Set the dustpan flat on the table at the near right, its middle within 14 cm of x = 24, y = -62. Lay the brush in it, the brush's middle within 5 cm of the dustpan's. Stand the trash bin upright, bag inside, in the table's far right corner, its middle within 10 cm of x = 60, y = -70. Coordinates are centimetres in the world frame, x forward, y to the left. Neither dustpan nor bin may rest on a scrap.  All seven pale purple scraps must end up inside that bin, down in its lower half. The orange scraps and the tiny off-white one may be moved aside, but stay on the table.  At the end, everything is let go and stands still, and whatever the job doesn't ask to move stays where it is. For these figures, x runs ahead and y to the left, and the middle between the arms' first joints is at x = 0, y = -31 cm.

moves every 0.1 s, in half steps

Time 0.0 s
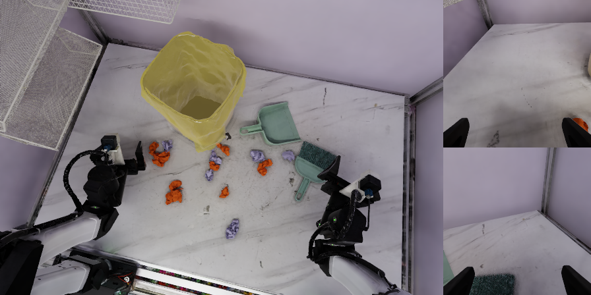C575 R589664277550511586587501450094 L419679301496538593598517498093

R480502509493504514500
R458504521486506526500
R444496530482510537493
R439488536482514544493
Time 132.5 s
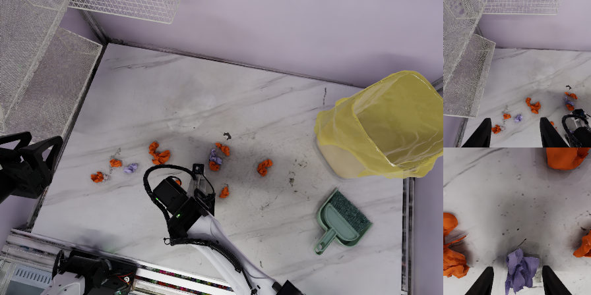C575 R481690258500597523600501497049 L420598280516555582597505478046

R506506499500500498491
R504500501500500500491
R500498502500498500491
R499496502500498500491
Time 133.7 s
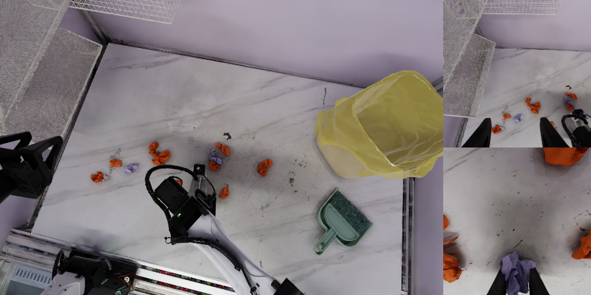C575 R482691258501598522600500498022 L420598280516555582597505478046

R498464499500500502495
R497432495500500502506
R498404492
R499386488
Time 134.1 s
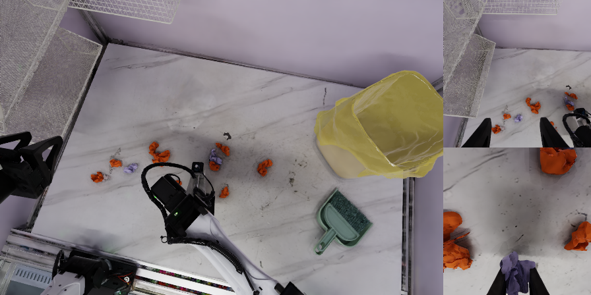C575 R481685259501598522600499497022 L420598280516555582597505478047

R501406485
R502430485
R504458484
R505472486
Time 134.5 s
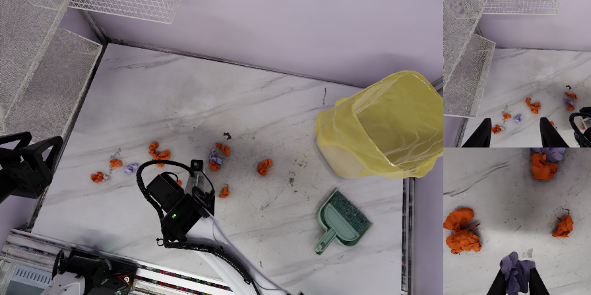C575 R482678258502598521600499497022 L420598280516555582597505478047

R500472492
R497472495
R497474497505500505500
R495480497
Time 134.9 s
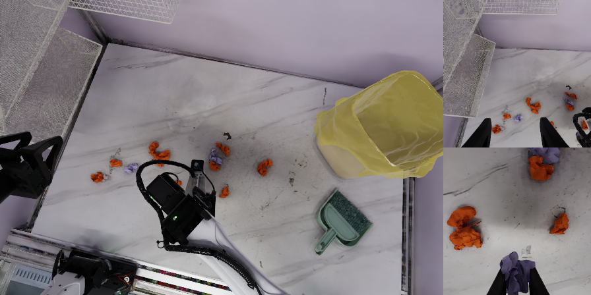C575 R482675258500597522600500497022 L420598280516555582597505478047

R497492497
R499504494
R501512496
R501512496
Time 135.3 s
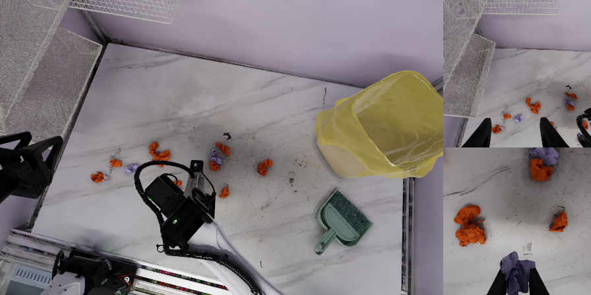C575 R482674257500597523600501497022 L420598280516555582597505478047

R502510500
R500508502
R500506502
R500506500
R500506500
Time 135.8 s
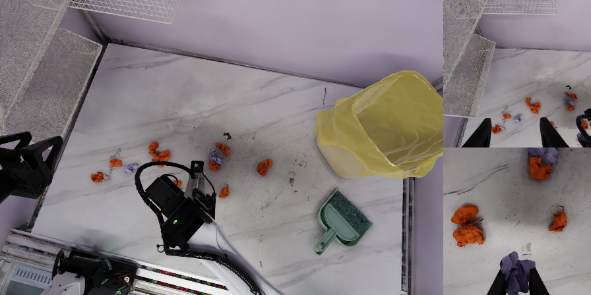C575 R482674257500597523600501497022 L420598280516555582597505478047

R500504500
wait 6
R538478511503502497500
R576454522510504498500
R607426533514506497500
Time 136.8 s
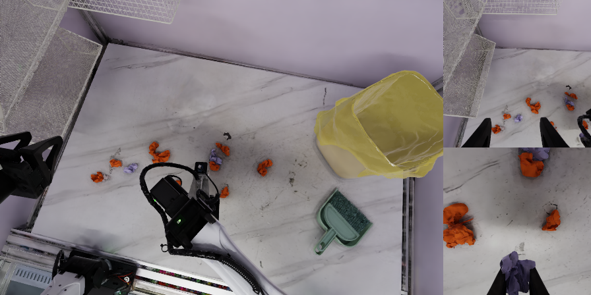C575 R487674257503597523600498496022 L420598280516555582597505478047

R623396548521508501500
R622384552525506502500
R624396541522504499500
R620410536519502495500
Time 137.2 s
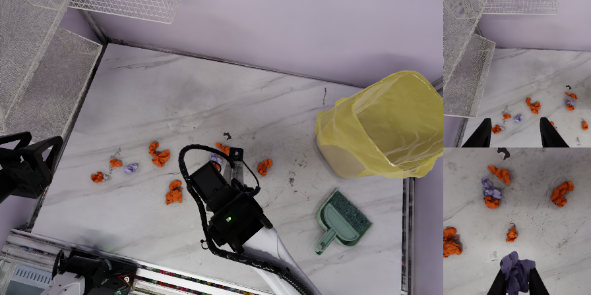C575 R506658264503594534599501489022 L420598280516555582597505478047

R622416534519500493500
R622416534517500492500
R623412531519500493500
R621408532519500493500
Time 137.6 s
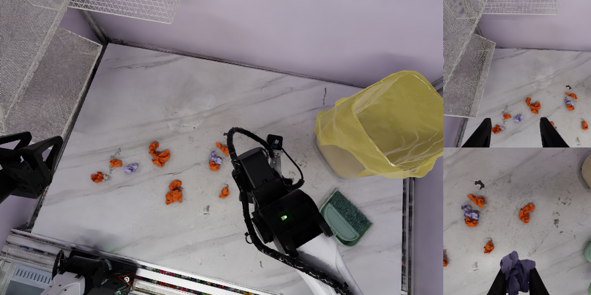C575 R525648270507591541599499485022 L420598280516555582597505478047

R620402534521500495500
R618398537521500495500
R615392540524500496500
R610392537524498496500
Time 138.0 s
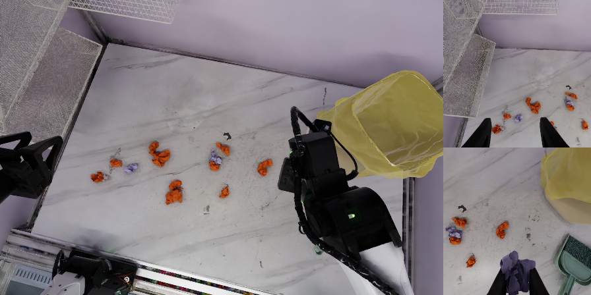C575 R545636276512587547598497479021 L420598280516555582597505478047

R605394534524496498500
R590406529520494499500
R576416524520494499500
R568430524518494500500
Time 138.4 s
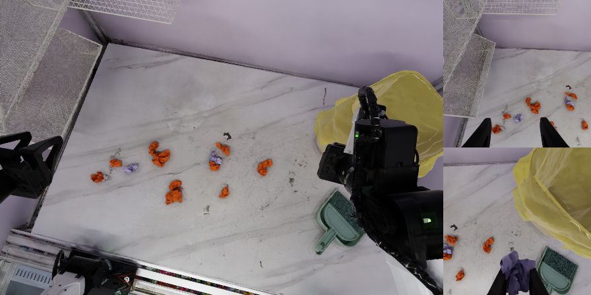C575 R561625280515583554597497476021 L420598280516555582597505478047

R568442524516494500500
R573446529513496501500
R574452533508496500500
R575464537506496500500
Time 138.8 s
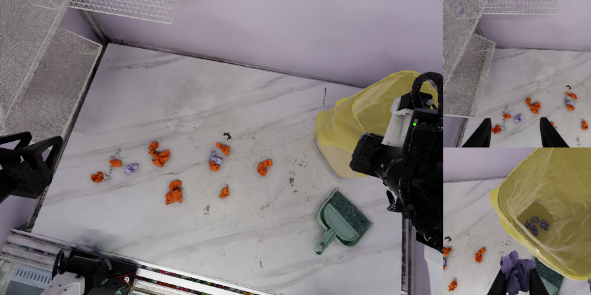C575 R574618283518580557596498473021 L420598280516555582597505478047

R574478533502494501500
R578484530502494501500
R578482532502494501500
R575490535504496501500
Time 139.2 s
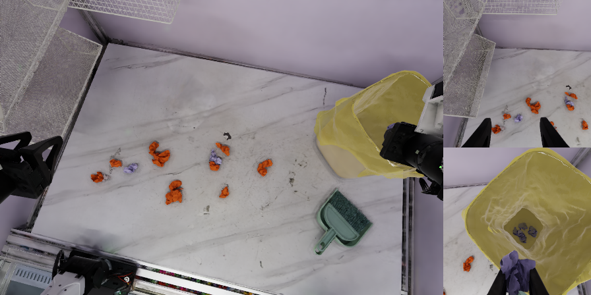C575 R588617287519581556596497471021 L420598280516555582597505478047

R570500540504496501500
R558522543499494502500
R551536549497494505500
R535550551493492506500
